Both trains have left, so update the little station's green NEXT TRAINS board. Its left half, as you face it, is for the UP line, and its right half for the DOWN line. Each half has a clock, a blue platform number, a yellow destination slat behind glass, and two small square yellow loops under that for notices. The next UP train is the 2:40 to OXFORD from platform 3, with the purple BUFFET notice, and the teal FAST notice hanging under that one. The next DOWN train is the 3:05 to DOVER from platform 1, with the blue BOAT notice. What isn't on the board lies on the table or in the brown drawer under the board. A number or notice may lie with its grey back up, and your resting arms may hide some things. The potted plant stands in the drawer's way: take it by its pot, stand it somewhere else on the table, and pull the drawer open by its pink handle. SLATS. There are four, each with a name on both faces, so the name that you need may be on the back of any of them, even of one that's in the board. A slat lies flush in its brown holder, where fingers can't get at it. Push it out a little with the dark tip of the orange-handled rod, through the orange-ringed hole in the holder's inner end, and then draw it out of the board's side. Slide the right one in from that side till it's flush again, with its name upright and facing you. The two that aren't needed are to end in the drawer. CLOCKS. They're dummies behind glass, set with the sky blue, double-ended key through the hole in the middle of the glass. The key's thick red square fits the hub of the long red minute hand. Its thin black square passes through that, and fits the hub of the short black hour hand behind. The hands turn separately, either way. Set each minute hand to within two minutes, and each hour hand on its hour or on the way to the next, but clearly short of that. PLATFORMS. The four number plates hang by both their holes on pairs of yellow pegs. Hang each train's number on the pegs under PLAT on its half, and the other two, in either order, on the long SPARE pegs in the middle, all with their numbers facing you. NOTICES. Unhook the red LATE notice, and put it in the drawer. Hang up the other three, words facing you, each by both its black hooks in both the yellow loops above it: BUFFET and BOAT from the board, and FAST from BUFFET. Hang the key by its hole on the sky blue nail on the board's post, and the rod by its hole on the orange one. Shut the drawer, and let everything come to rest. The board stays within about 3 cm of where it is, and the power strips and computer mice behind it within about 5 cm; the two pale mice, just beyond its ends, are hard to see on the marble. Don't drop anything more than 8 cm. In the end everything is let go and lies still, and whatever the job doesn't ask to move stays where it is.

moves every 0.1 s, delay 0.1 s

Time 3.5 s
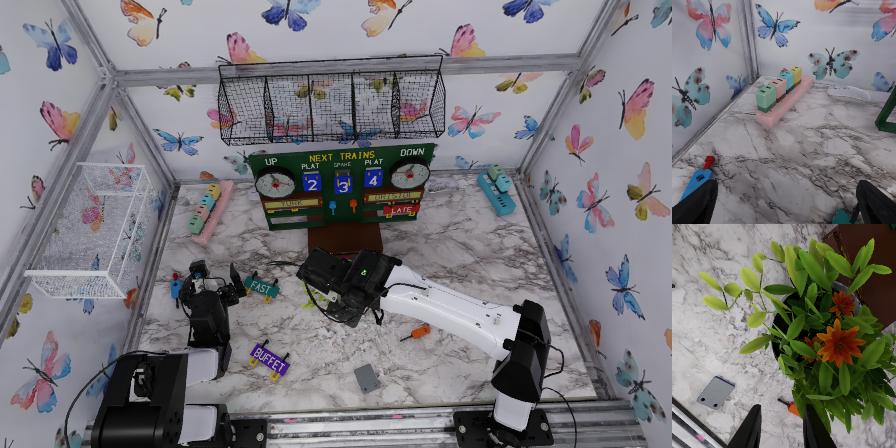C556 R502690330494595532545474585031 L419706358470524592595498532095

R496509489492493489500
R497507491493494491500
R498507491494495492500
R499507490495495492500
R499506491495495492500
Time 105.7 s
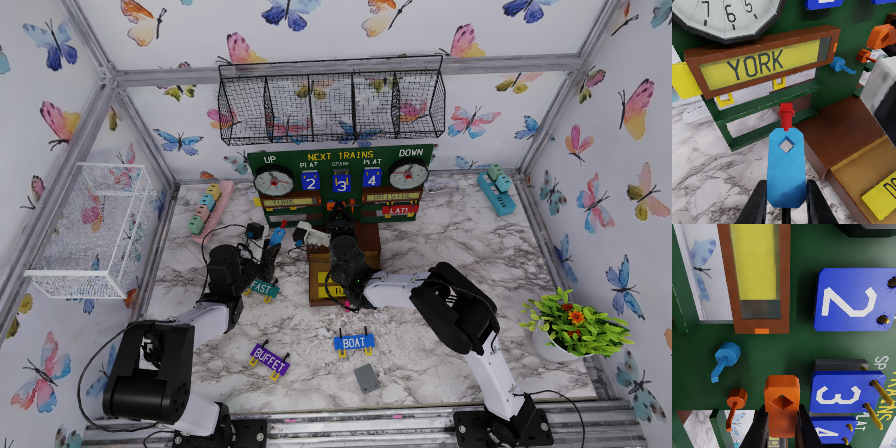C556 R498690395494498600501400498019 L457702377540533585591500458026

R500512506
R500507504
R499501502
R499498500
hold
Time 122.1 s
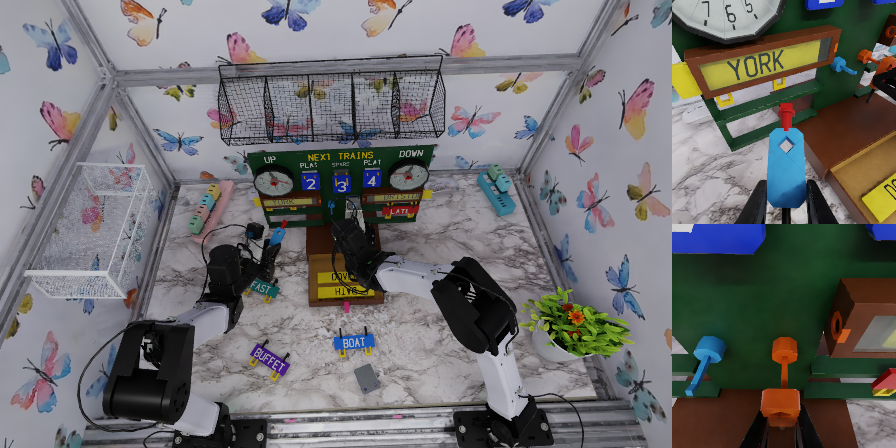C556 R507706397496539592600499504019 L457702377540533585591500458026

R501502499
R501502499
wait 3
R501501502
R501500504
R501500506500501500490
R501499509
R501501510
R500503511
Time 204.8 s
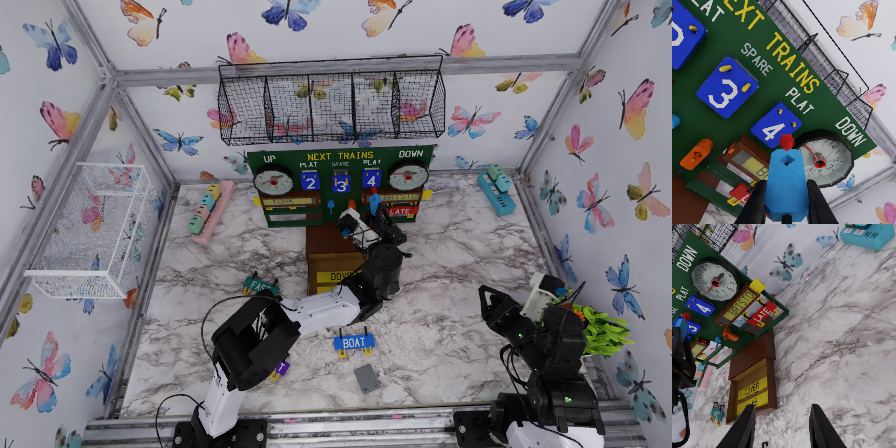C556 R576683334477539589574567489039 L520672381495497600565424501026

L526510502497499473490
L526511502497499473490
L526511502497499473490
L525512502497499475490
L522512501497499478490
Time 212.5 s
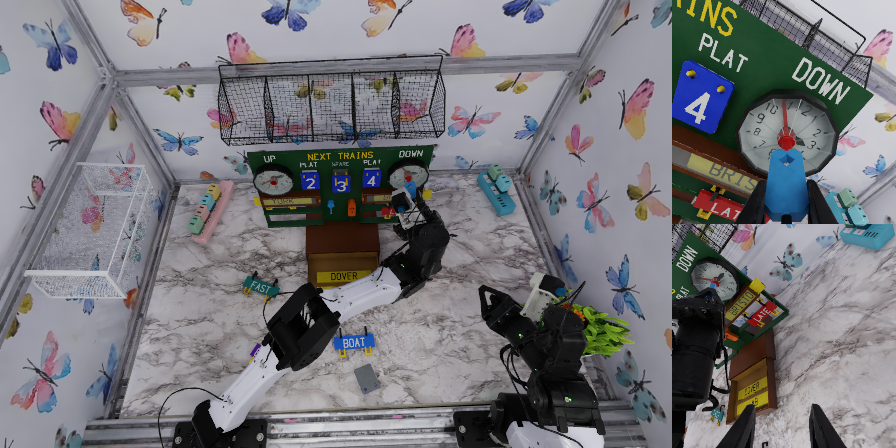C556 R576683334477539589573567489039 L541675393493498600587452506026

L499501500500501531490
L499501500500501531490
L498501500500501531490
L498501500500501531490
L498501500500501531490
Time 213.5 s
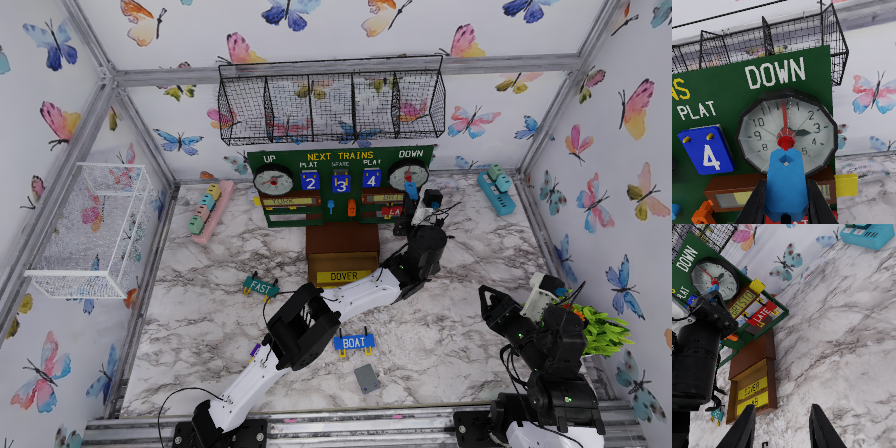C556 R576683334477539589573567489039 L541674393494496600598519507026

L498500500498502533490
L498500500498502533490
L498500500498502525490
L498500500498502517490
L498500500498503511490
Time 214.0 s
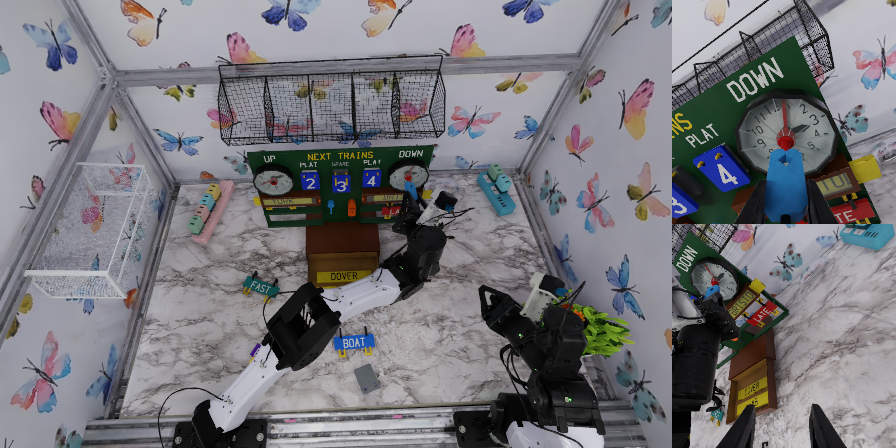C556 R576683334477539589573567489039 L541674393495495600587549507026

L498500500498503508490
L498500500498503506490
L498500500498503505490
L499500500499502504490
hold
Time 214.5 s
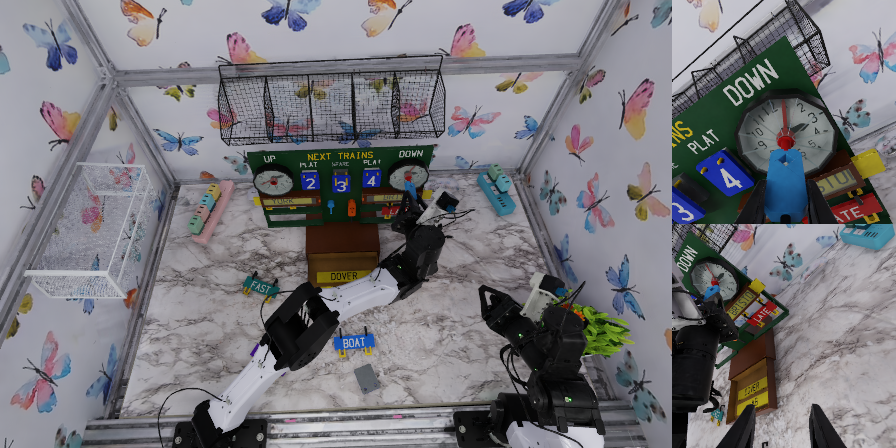C556 R576683334477539589573567489039 L541674393497496600584554505026

hold
hold
hold
hold
R495486503498498502500 L500501498500500498490
R490472506495496503500 L501500496500500496490
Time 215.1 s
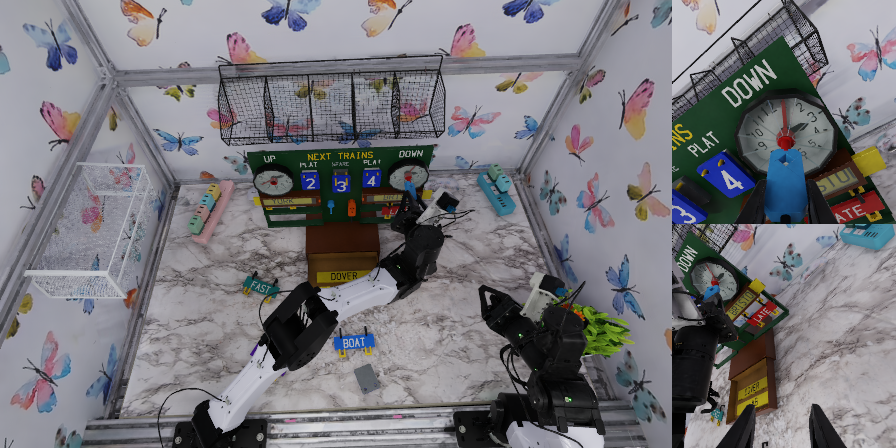C556 R576683334477540589573567489039 L541674393498497600583556504026

R486459509493494504500 L502501494499501495490
R489465506495495503500 L502501493500500495490
R488470506494496503500 L502501491500500496490
R485474506491495504500 L502501489500499496490
R481467510489494505500 L502501488500499496490
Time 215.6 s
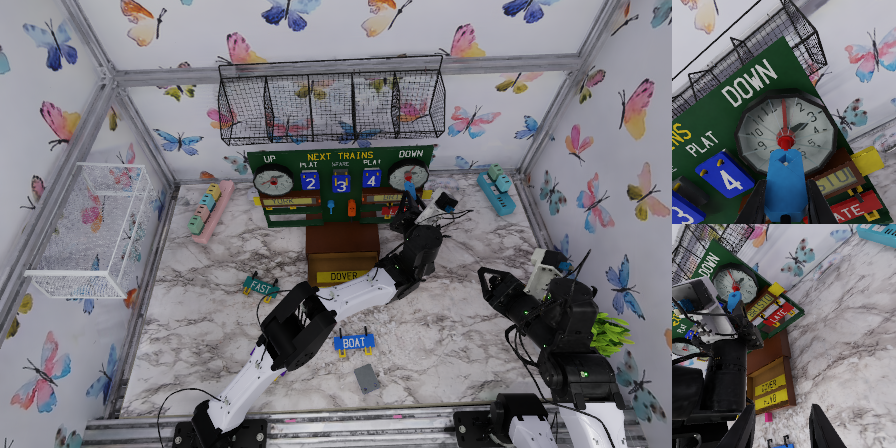C556 R572669338471544585572569489039 L541674393499497600584555502026

R488474507492496504500 L500501490500498496490
R486478508491496503505 L499502483500498497490
R482481509489495503505 L499503476500498497490
R477471514489493504500 L499504470500498497490
R484479511491495503500 L499502475501497497490
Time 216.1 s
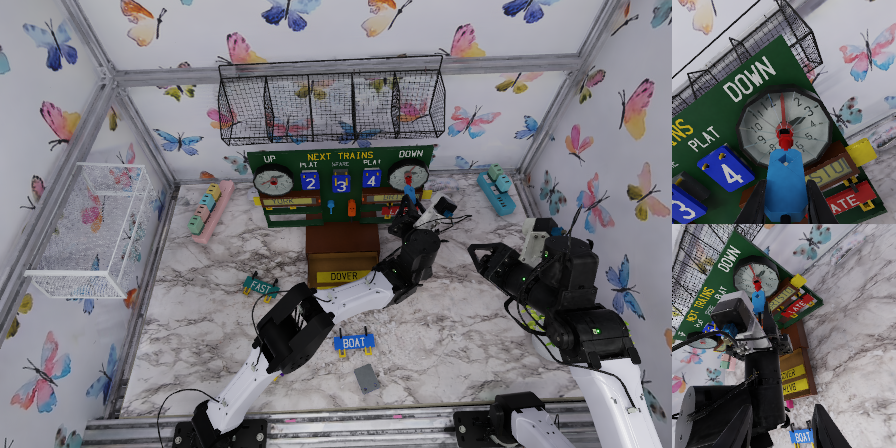C556 R565657344463552577570570487043 L541676389502499600583556499026

R482486511489495503500 L491495474504500494490
R477490510487494503500 L482485472507503491490
R470481516487492504500 L476482467509506489490
R477487512490494503500 L484469476510505486490
R476495510489495502500 L486460479512508485490
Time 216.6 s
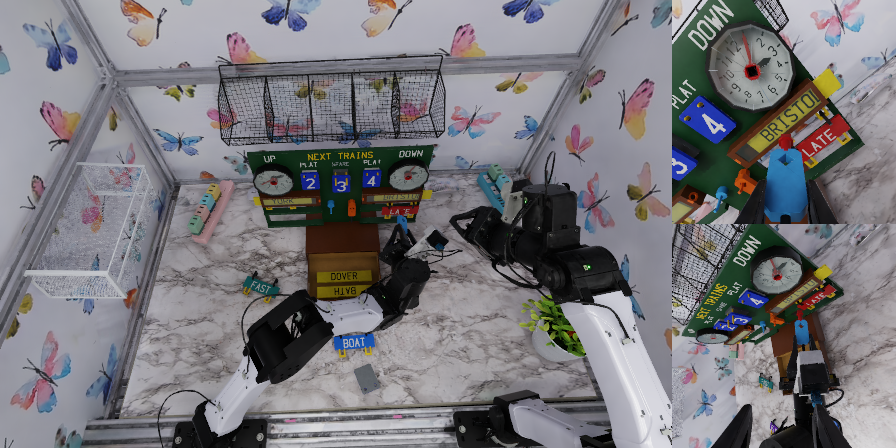C556 R556650354456560567570570483043 L536690378508505600575565491026

R473500510488495502500 L484458480512510485490
R466498517487493502500 L478461476512512487490
R475500513489495501500 L485460483512508487490
R475505510489496501500 L485452489513508487490
R472509507488495501500 L483448491513510488490
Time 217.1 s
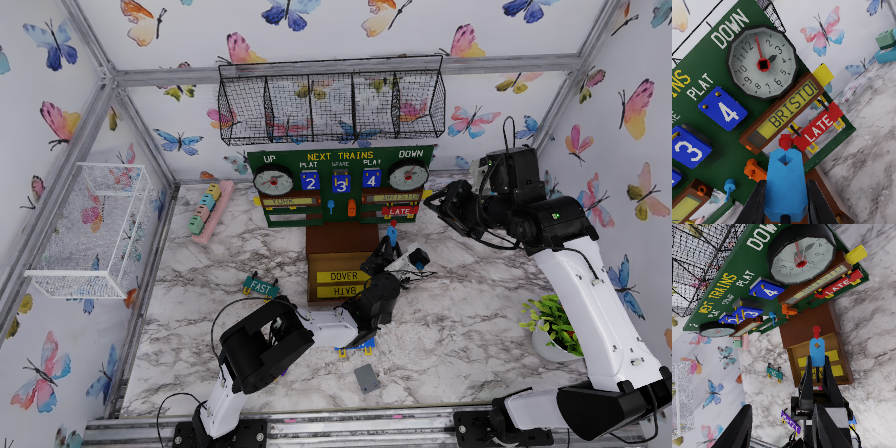C556 R545648363451567556570568480043 L529688370522502597574565482026

R466509511488494501500 L478447490512511490490
R473510509489495500500 L483447493512509489490
R478513505490496500500 L489446495512508489490
R482512500491497500500 L493452496511507490490
R482510500493497500500 L491456497510506491490
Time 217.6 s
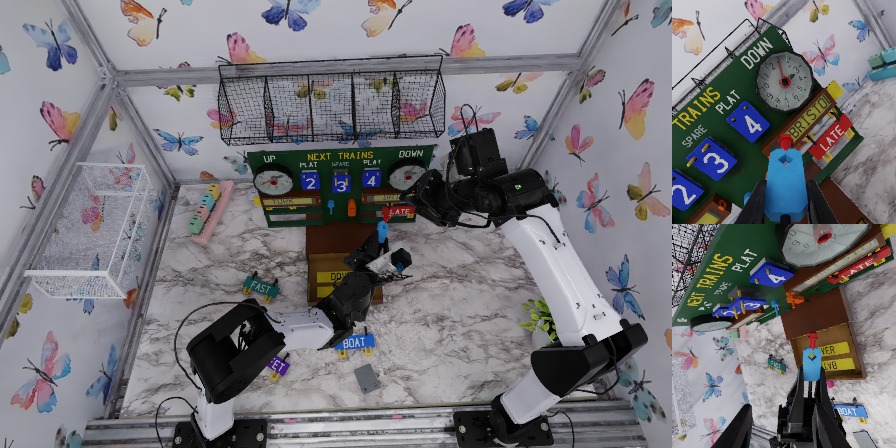C556 R534652368449572546572566477043 L522680369534497594572565476026

R483509500493497500500 L491457498509504491490
R486509500494498500500 L492459498509503491490
R489507499495498500500 L494463498508502492490
R490506498495498501500 L494467498507502493490
R490505499495498501500 L493469499507501493490
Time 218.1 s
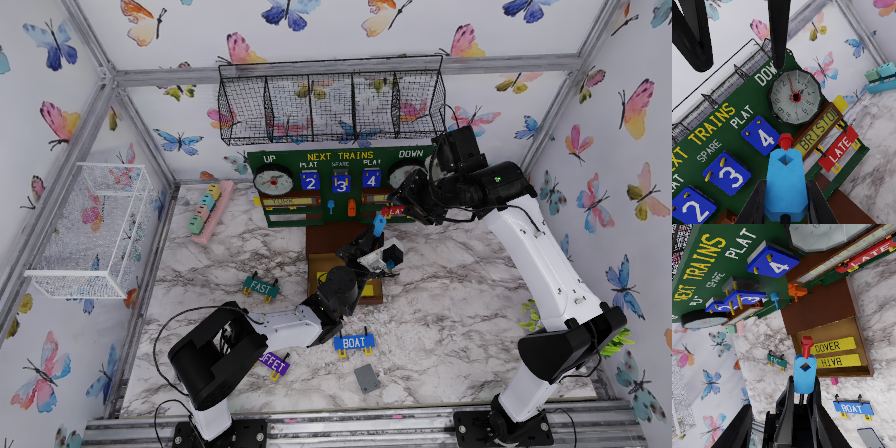C556 R528655370448575541573564475043 L520674368542493591570566473026

R490505499495498500500 L492469499507501493490
R490506498495498500500 L493469499506501493490
R492505497496498500500 L494471498506500493490
R495504496496499500500 L496472498506499493490
R497502496497499500500 L497475498506498493490
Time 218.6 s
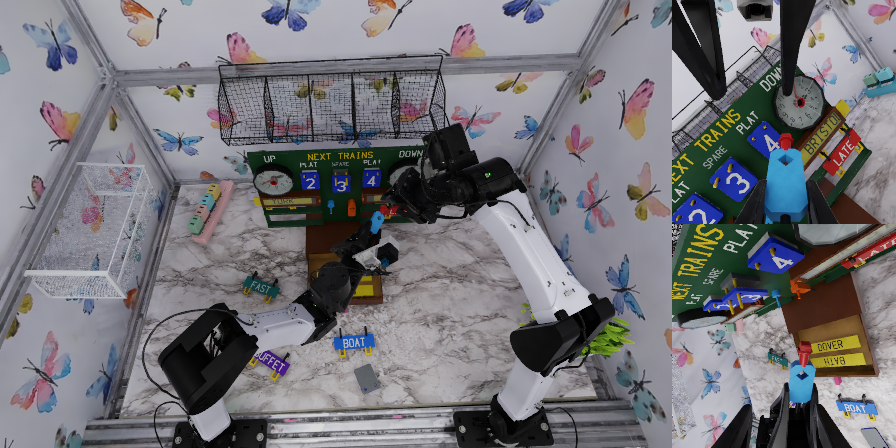C556 R526657371448576538573563474043 L518671368545492589569566471026

R497501496 L496477499505498493490
R498502495 L496477499505497492490
R497502495497499500500 L496477499505497492490
R498502496 L496477499505497492490
R498502497 L497478499505498493490
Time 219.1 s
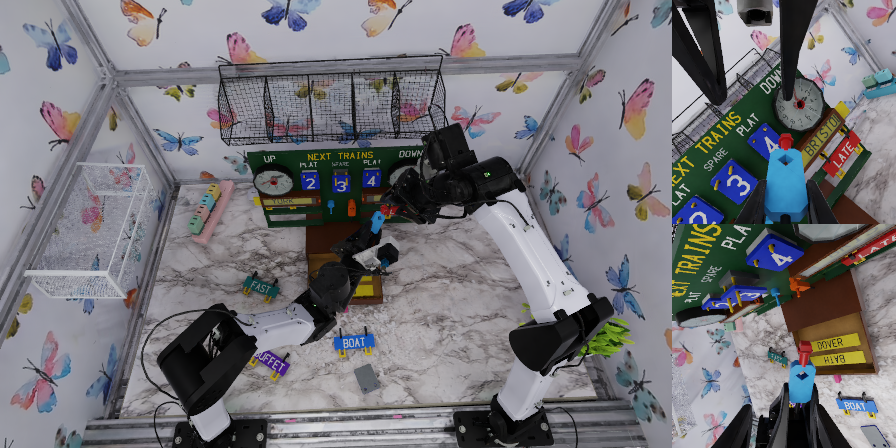C556 R525657371448576537573563474043 L518670368546491588569567471026

R500502498 L498481499504498494490
R500501499 L499487500503499496490
L500492500501500497490
L501496501
L502498500
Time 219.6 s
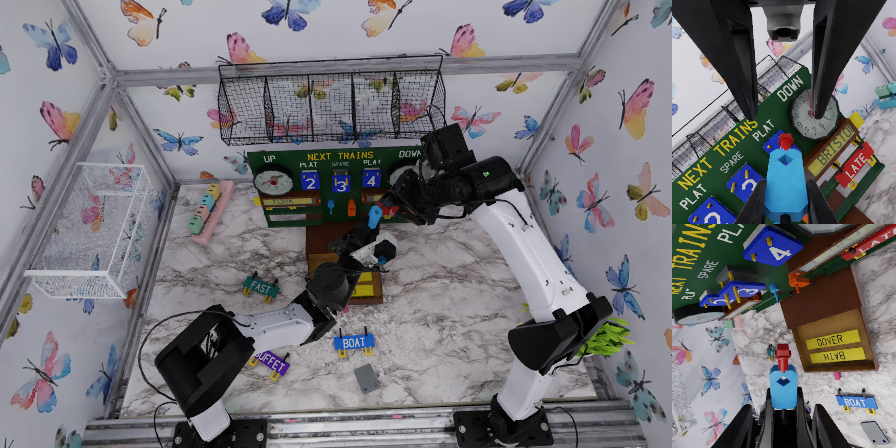C556 R525657370447577536573563473043 L517665368543485589573564476026

hold
hold
hold
hold
hold
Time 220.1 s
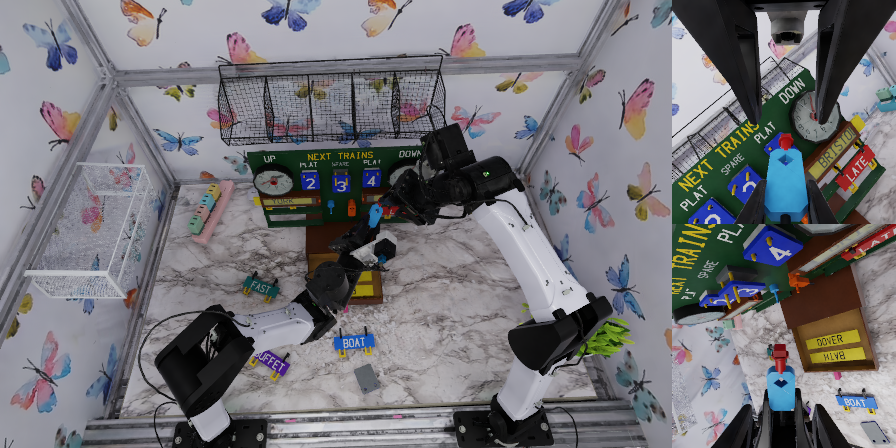C556 R525657370447577536573563473043 L517665368543484589574563476026

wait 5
R495506503502500500500
R491510506
R490509506503501500500
R493501507505501501500
R495499509505502501500
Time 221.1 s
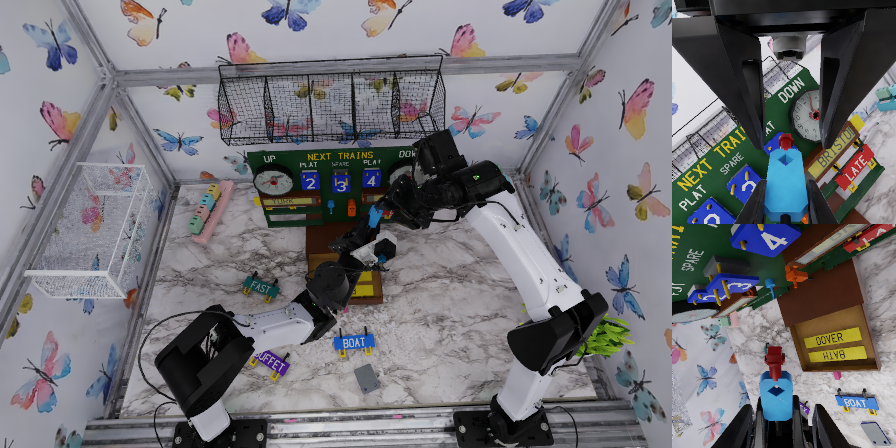C556 R522661370447578534574562473043 L517665368543485589574563475026

R498498508504502501500
R498497507504502500500
R498500507504502500500
R497503507503501500500
R498503507503501499500
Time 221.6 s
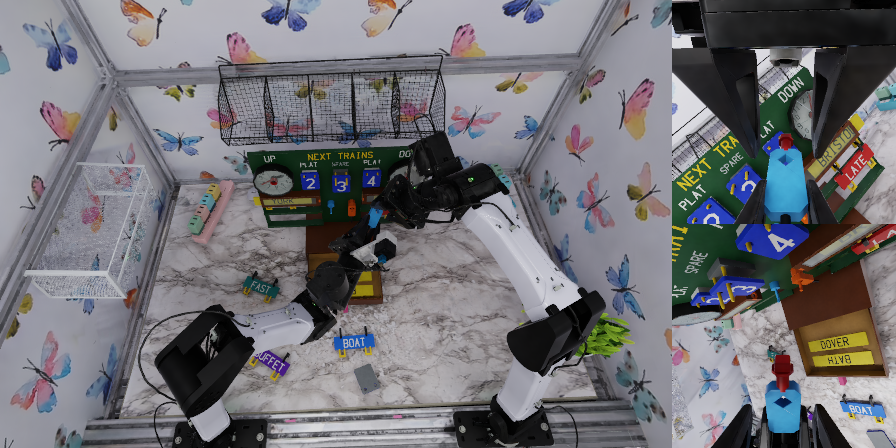C556 R520663371446577535573563473043 L517665368543485589573563475026

R497502507503502500500
R496504508503502499500
R496505508
R498502507
R500502507
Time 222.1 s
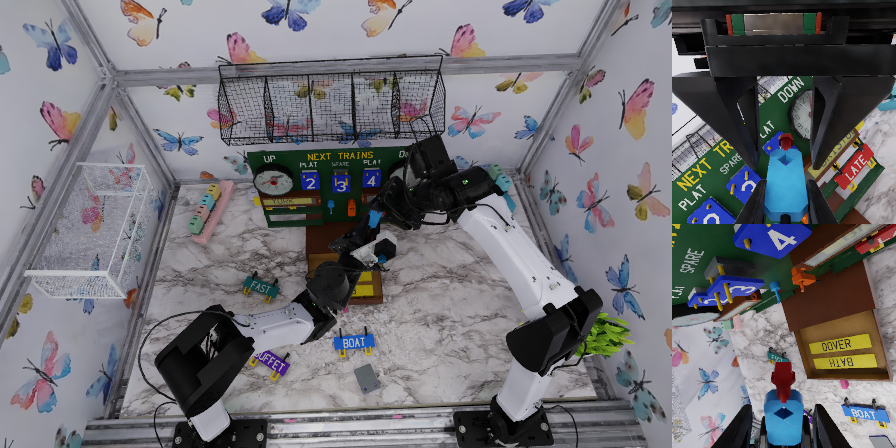C556 R519664372446576536573564474043 L517665368543485589573563475026

R501502506
R501502506
R501502505
R501502504
R500502503
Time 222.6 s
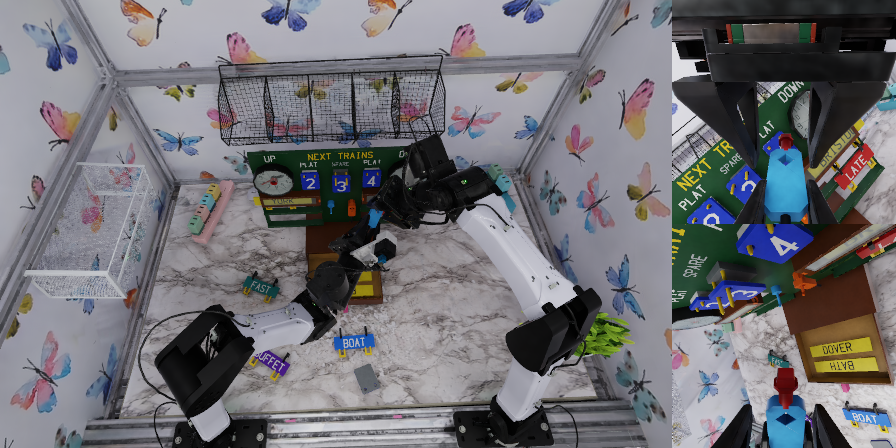C556 R519664373447576537573564474043 L517665368543485589573563475026

hold
hold
hold
hold
R500499499500499501470
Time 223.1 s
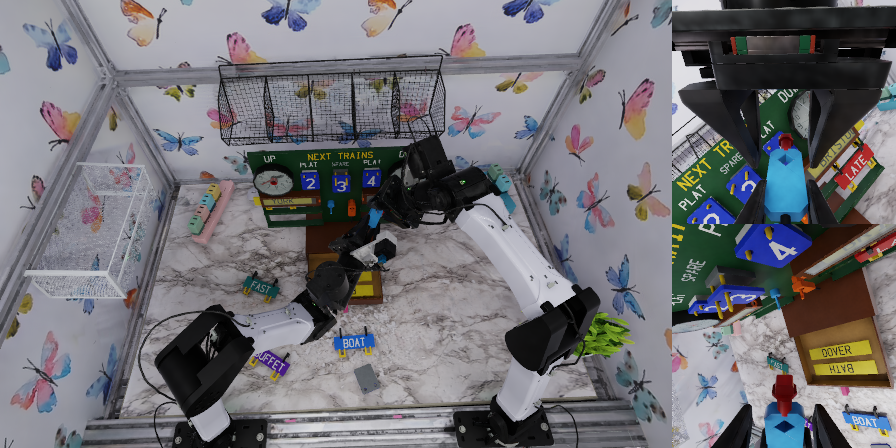C556 R519665374448576538573563474043 L517665368543485589573563475026

R500500499500499501470
R500499499500499501484
R500498500500499500489
R500498499500499500489
R500498499500499500489
R500498499
R500498499
R500498499
R500498499
R500498499
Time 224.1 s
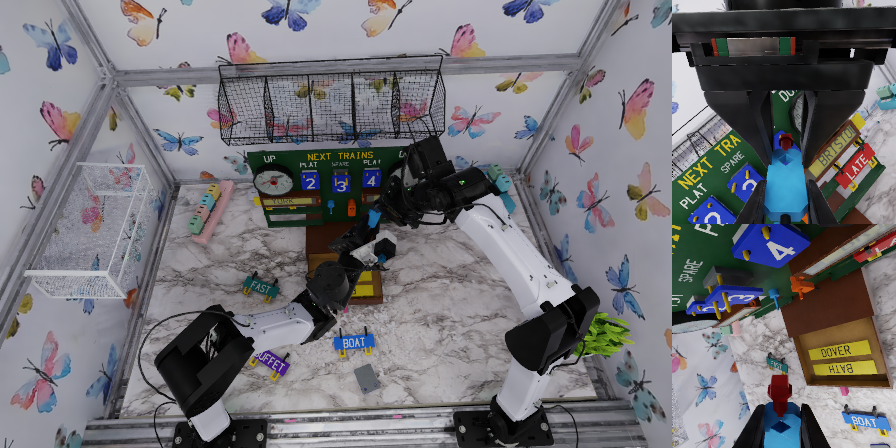C556 R519665374448576538573563474025 L516665369542485589574563476026

hold
L500501500500500500515
L500501500500500500515
L500501500500500500512
hold
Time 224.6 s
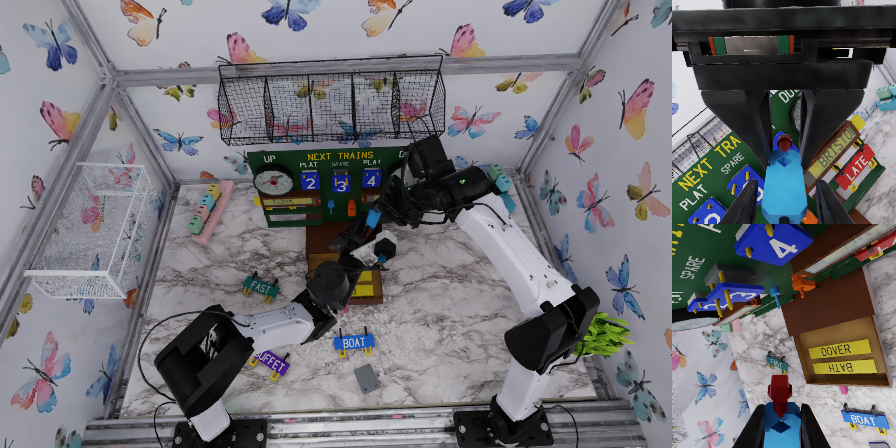C556 R519665374447576537573563475025 L517665368543485589574563476039

hold
hold
L496503490
L492504481
L491505482
L489504482
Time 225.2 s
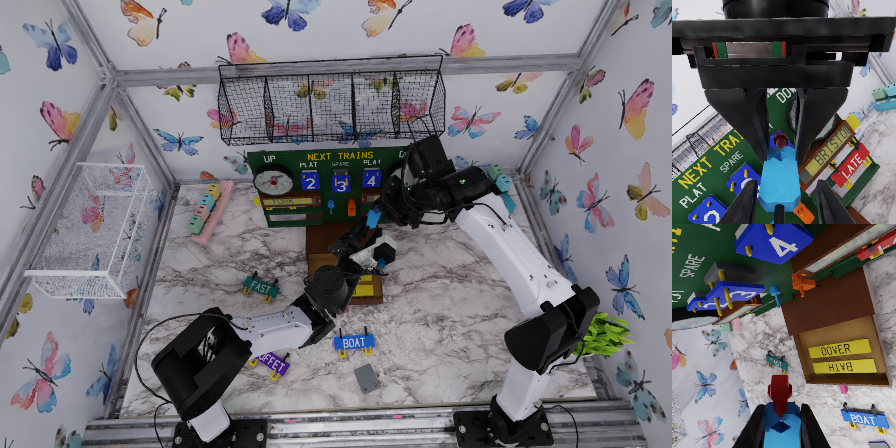C556 R519665373447576537573563475025 L516665365544485588573563474040

L488504484
L486508484
L490506489
L491505491
L491506492
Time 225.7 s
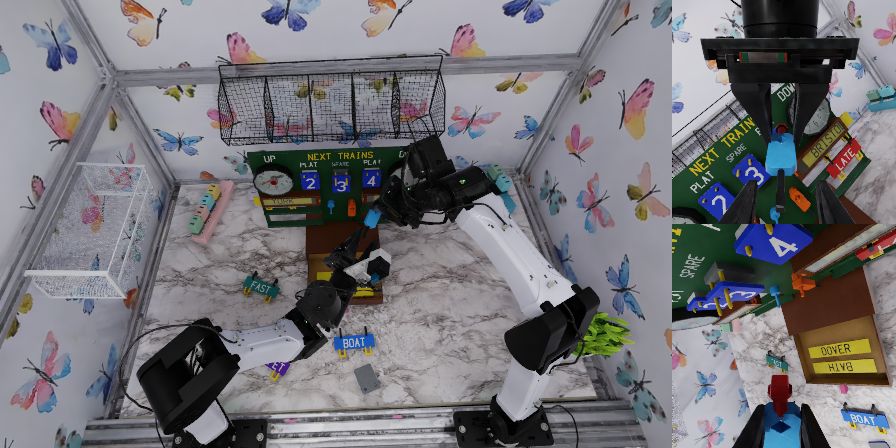C556 R519665373447576537573563474025 L514665359544484588574562474040

L491507491
L491506491
L492506492
L492507492
L493508493500498503500
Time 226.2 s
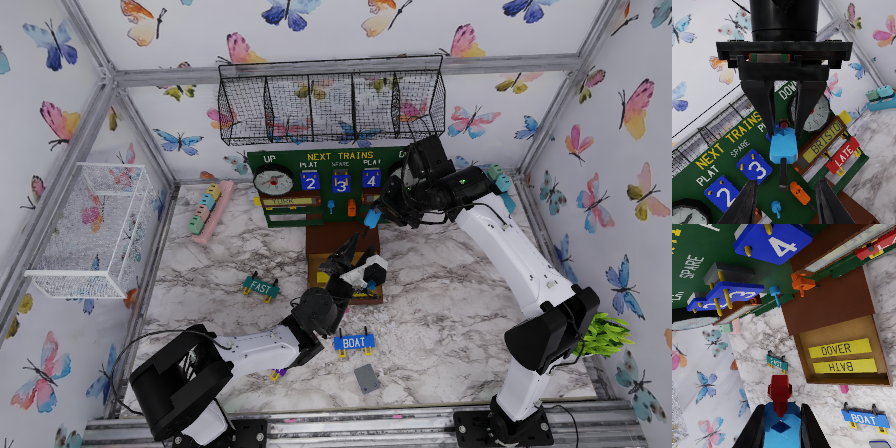C556 R519665373447576537573563474025 L512665356544483588574562474040

L493507496500498503500
L494506498
L495506499
L496506499
L496507499
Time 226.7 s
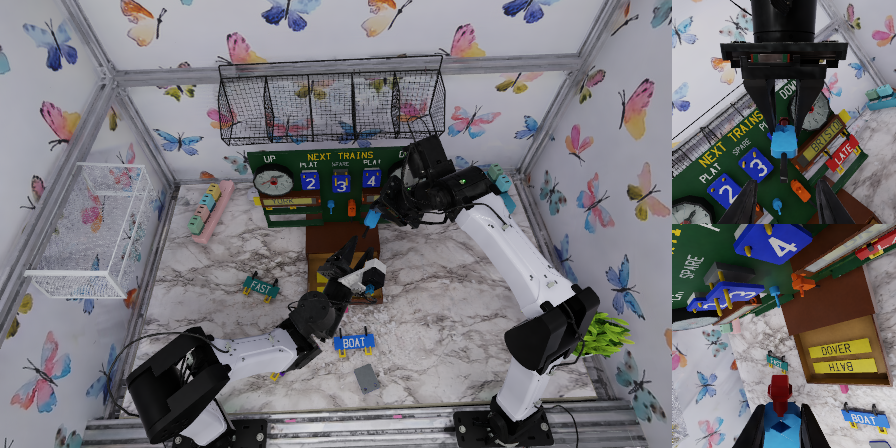C556 R519665373447576537573563474025 L511666354544483588574562475040

L497505500
L498503500
hold
hold
hold
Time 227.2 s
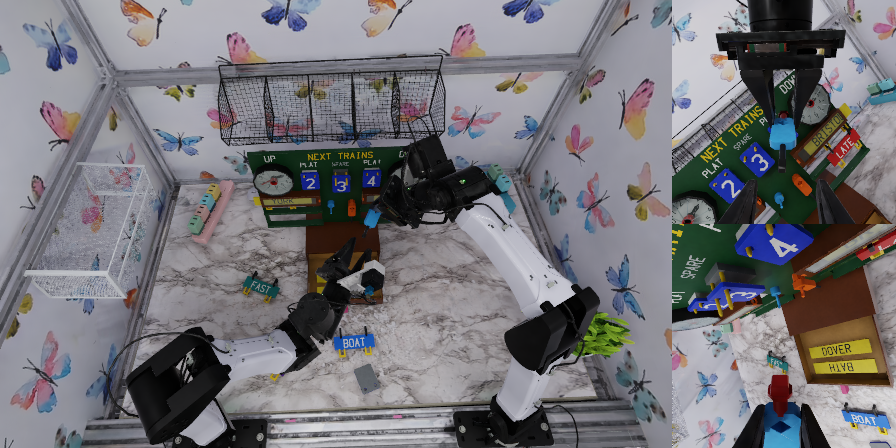C556 R519664374447576537573563474025 L510667354543484589573564476040

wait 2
R497505503504501498490 L487498507499499500500
R494509505509502495490 L475495514498498500500
R492513507512503492490 L465493519496496500500
R494504505512502494490 L472497518496497500500
R495495508516503494490 L475502517494499501500
R496493510518503493490 L476507518492500503500
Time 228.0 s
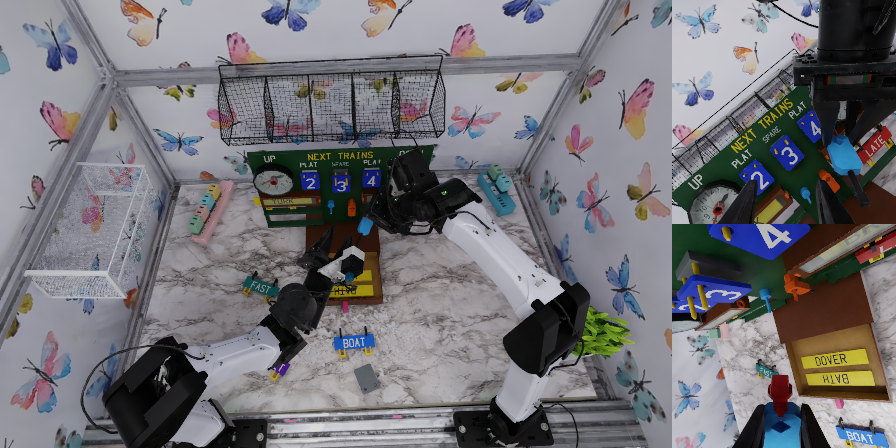C556 R515672375453578542577559477025 L499661358537482591576562482040

R495497510520503492490 L469506522491499503500
R495496508516502493490 L478505515492500502500
R497498509516503493490 L480503515492500501500
R497496512518503493490 L479502517491500501500
R496500511519503491490 L470496523491498500500
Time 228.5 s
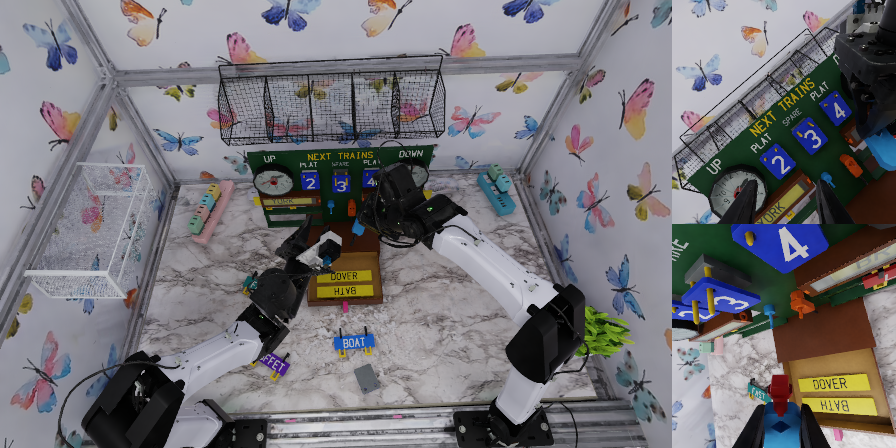C556 R512676377460573555582556485025 L487660364532488594576563482040

R497496508515502493490 L478493518493499499500
R496493510516503493490 L480490516493499498500
R497494512518504493490 L479491517491498498500
R495502511519504491490 L470488522489496498500
R497501508514503492490 L477490517491497497500
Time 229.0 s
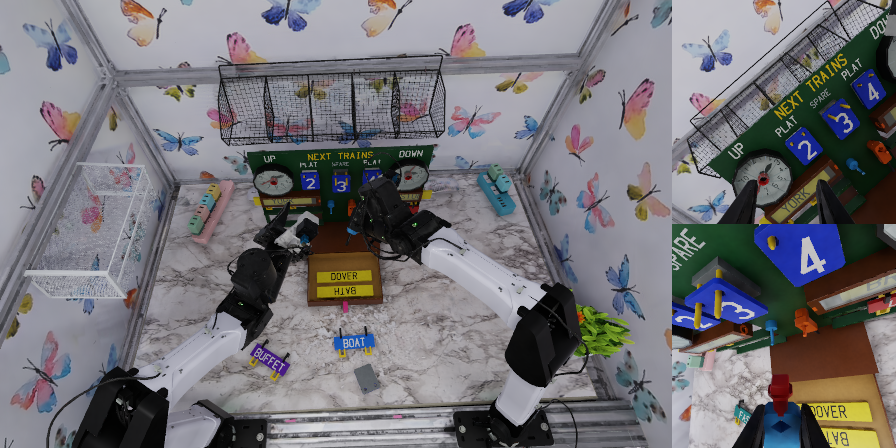C556 R509679379468567567586550492025 L475656371526494596577561483040

R495500511517503491490 L480488514489495496500
R494502515520504490490 L480487514485493495500
R494509512517504490490 L480485514486492495500
R491515512518504488490 L484492510490493496500
R490515515521505486490 L492506504491496498500
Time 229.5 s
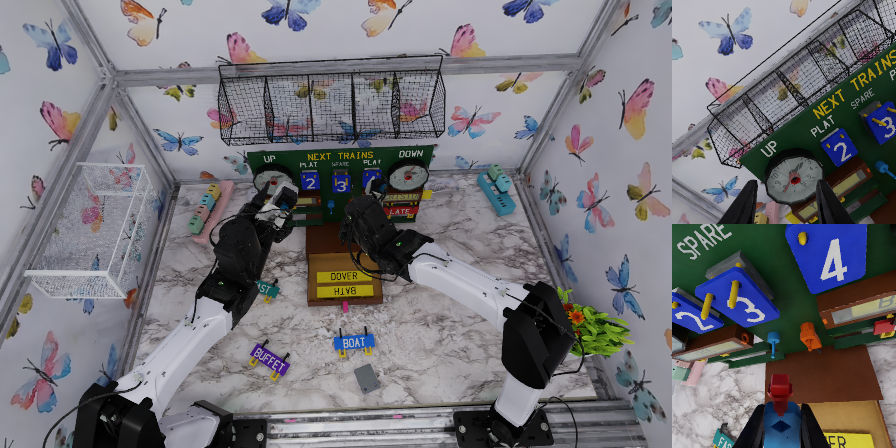C556 R506681381474557578590544499025 L467648377519501598581556484040

R489516517525506485490 L495513503492498499500
R488517517526507484490 L497507503495499499500
R489514517527507484490 L497502503497499498500
R490510517528507485490 L497500503498499498500
R495500513522506490490 L497499503
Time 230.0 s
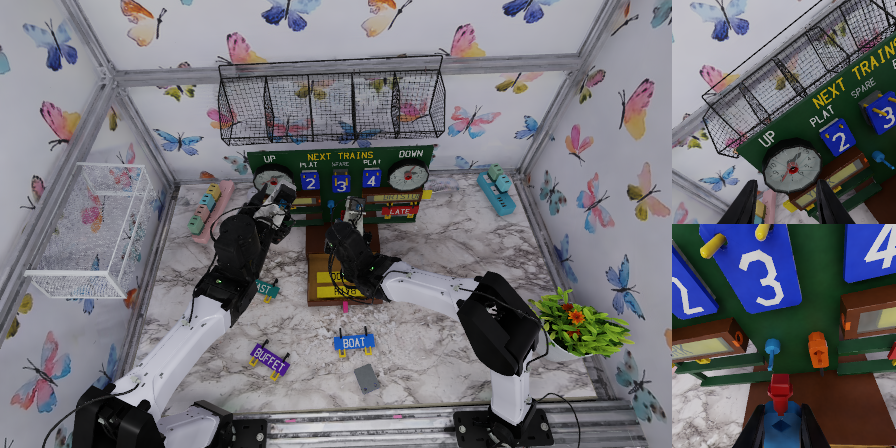C556 R499693385485537592597524506025 L465650377516507598582555483040

R496498511520506491490 L499498503
R496496509519506492490 L500499502
R495501508518505492490 L501500502
R496504504513504493490 L501502502
R497501503511503494490 L501503502
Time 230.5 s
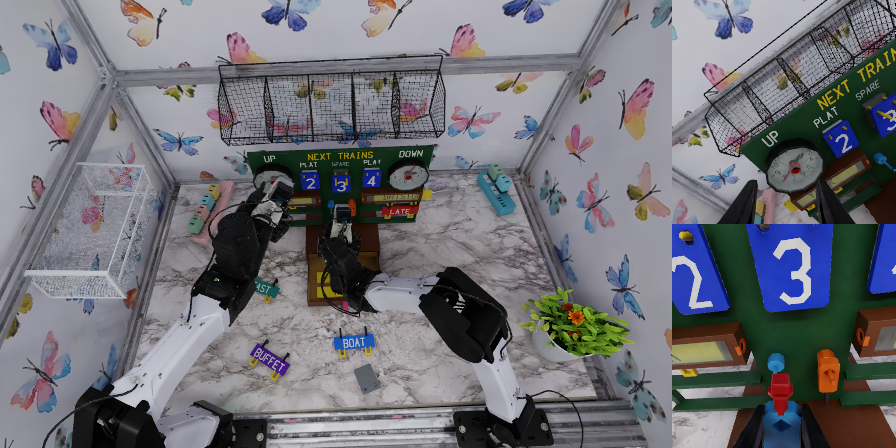C556 R496697389492517598599512506025 L464649377516507599583553483040

R497497503511503495490 L500503501
R496500503510503495490
R494504503509503495490
R494503503509502495490
R494500503510502496490
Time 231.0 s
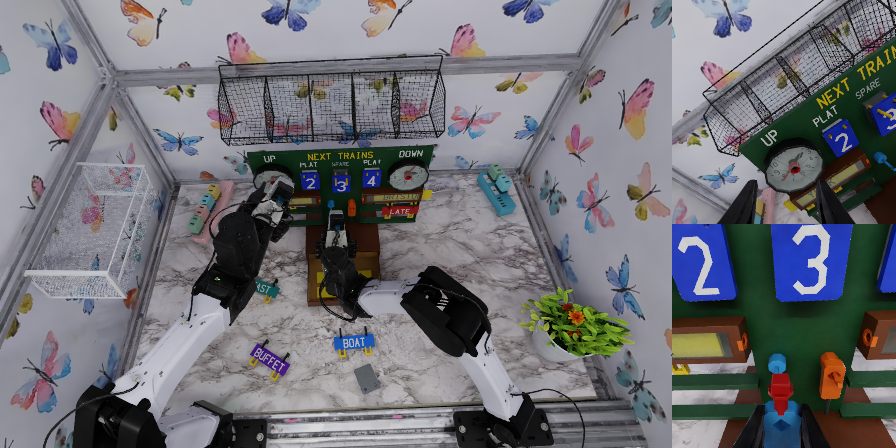C556 R495699391495506600600505505025 L464649378515508599583553483040

R496498502508502497490
R497497501505501498490
R498496499503501499490
R498497499
R497498499
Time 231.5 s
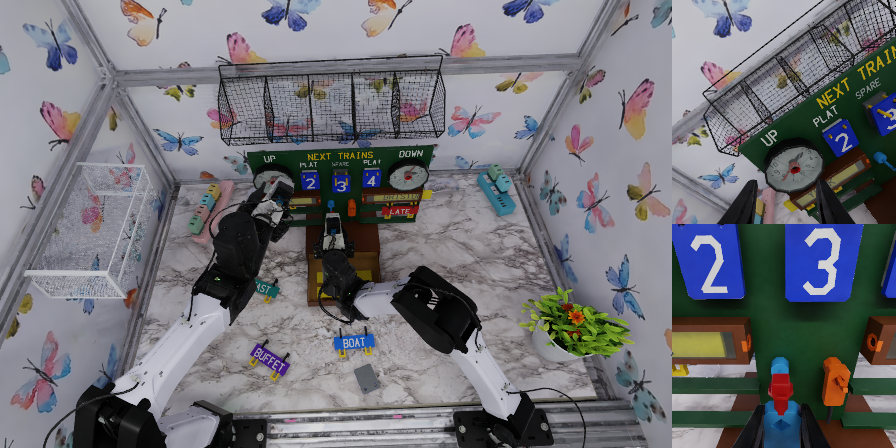C556 R494699392496500600600501504025 L464649378515508599583553483040

R497499499
R497501499
R499504500
R500505500
R501503501
